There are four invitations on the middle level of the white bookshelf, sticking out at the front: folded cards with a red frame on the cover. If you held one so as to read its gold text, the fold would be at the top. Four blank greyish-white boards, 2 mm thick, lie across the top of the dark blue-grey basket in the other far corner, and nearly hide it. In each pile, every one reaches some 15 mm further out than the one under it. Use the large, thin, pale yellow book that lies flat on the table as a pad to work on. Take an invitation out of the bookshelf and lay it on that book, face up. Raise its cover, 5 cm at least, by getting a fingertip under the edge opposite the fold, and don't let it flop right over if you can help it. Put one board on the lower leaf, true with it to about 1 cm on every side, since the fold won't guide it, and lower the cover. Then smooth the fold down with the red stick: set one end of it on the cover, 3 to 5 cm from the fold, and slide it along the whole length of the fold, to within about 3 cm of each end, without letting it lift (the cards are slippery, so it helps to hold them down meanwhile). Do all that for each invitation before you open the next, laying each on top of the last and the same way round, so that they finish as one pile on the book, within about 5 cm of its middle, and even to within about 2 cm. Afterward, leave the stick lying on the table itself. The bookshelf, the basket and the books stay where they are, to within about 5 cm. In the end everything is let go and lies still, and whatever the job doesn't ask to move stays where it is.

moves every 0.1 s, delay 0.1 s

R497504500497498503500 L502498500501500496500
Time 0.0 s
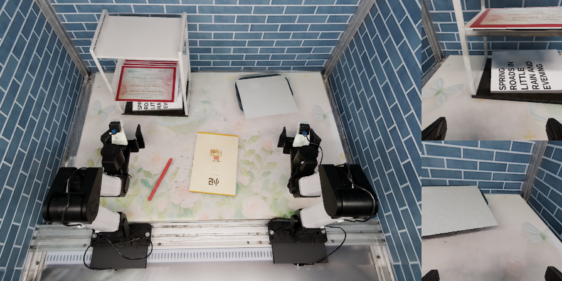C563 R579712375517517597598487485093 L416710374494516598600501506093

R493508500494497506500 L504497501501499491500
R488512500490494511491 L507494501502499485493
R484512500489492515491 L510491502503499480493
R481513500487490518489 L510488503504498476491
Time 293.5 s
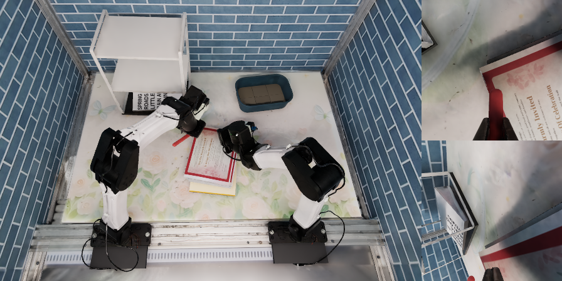C563 R503726380455555571529584454000 L481720376516595526584500446012

L514500499499503501490
L513499501
L513498503
L512498502
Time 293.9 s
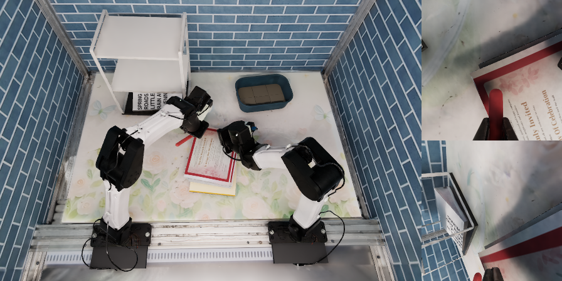C563 R503726380455555571529584454000 L484722377516596524583500445012

L512498501
L510497500
L508496499
L506494499
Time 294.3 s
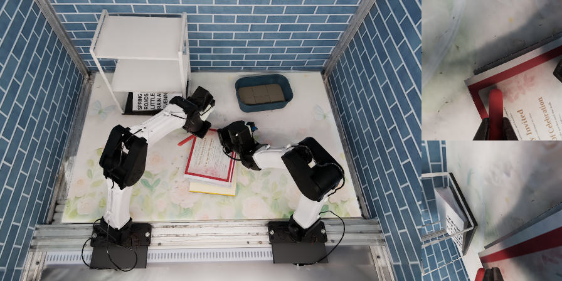C563 R503726380455555571529584454000 L486724377516596524583500444012

L506494500
L505495500
L502498499
hold
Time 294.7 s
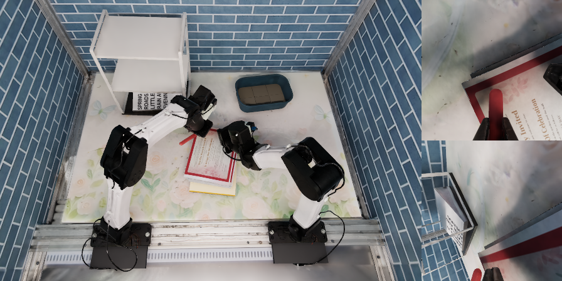C563 R503726380455555571529584454000 L487722377517595525583500444012

hold
hold
hold
hold
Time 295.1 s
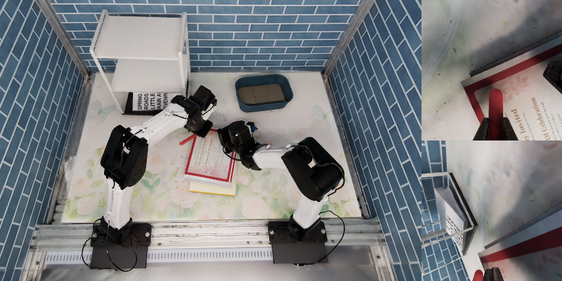C563 R503726380455555571529584454000 L487722377516596524583500444012

hold
R500506499
R500512500
R501516498 L501504500
R503516496 L501507500
R504513495 L501510500
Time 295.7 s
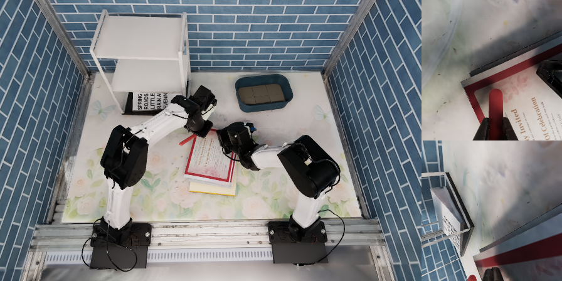C563 R503729380455555570529584454000 L487722377516596524583500444012

R504510495 L500510500
R504511495 L500511499
R505512494 L500511499
R506515492 L500512499
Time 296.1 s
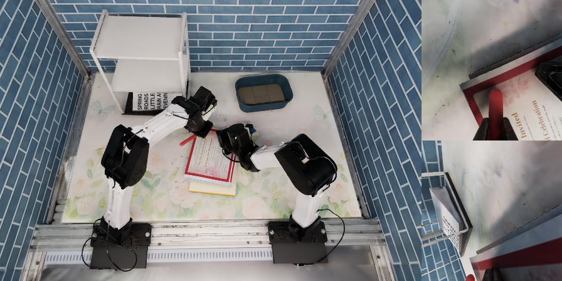C563 R503731380454553571528585455000 L487724377517596524583500444012

R507517491 L500513499
R507518491497500498500 L500512499
R507518491496500497500 L500509499
R507517491495500496500 L499509498
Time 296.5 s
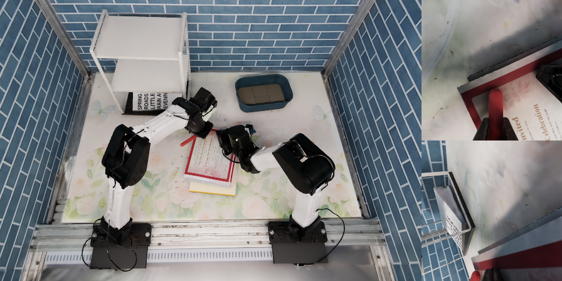C563 R502731381453550573526586457000 L488725378517595525583500444012

R508517490495500496500 L499508497
R508518490495500496500 L499509497
R508518490495500496500 L498508496
R508518490495500496500 L498507496
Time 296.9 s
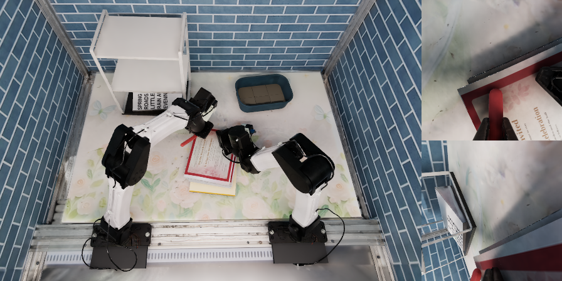C563 R502730381453550573526587458000 L488725378518595526583500444012

R507517491494500496500 L497507495
R507517492494500495500 L497507495497500502490
R506516492494500496500 L497507494497500502490
R506515493495500496500 L497507494497500502490
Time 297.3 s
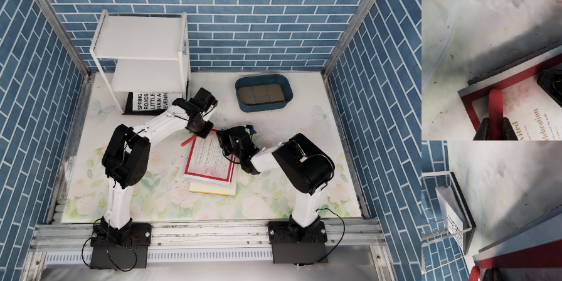C563 R503731380453549573526587458000 L488725379518595526583500444012

R506515493495500496500 L497507494497500502490
R505514493495500496500 L497507494497500502490
R505514493495500496500 L496507494497500502490
R505514493495500496500 L496507494497500502490
R506516493495500496500 L494507482497500502490
R506517493495500496500 L491508471497500502490
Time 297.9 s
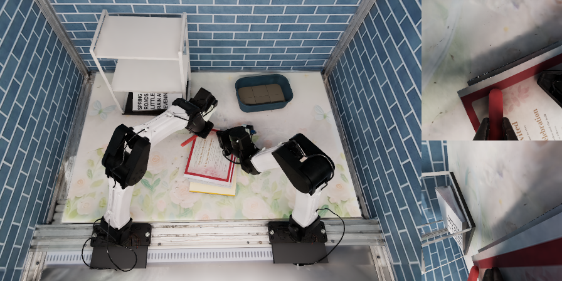C563 R503731380453549573526587458000 L488725379518595527583500444012

R506517492495500496500 L488508458497500502490
R506517493495500496500 L485507449495500503490
R506517493495500496500 L483507444494500504490
R506517493495500496500 L483507445493500504490
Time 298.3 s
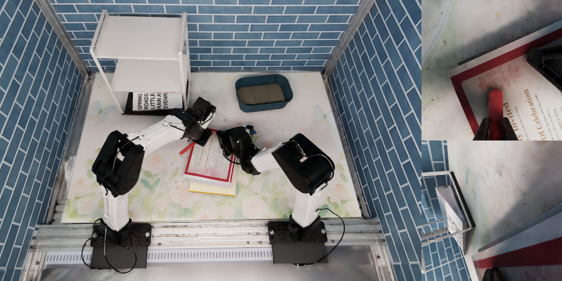C563 R503731380453549573526587458000 L487726369520593530583500444012

R506517493495500496500 L482507446493500504490
R506517494495500496500 L481508446493500504490
R505517494495500496500 L480508445494500505490
R505516494495500496500 L480508445494500505490
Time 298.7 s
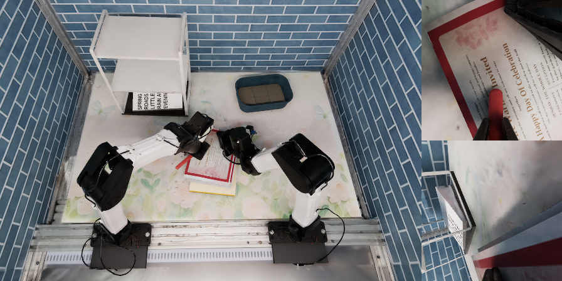C563 R503731380452549573526587459000 L485726357521593530583500444012

R505516494495500495500 L479508445493499505490
R506516494494500495500 L478508446493499505490
R506517494494500495500 L477508446493499505490
R506516494495500495500 L477508445493499506490
